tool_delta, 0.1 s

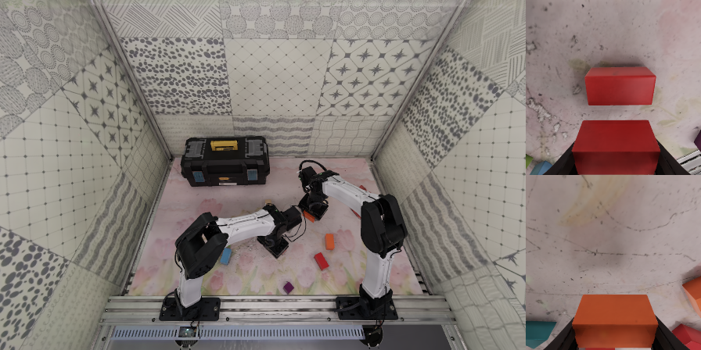R 208 829 456, -1 100 1, 77 1 -63, 59. L 41 841 311, 1 100 0, 71 0 -71, 59. Camera 903, 0 78 63, 100 -1 0

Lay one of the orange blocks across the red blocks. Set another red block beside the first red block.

R498502502499499500489 L499503502500500500490
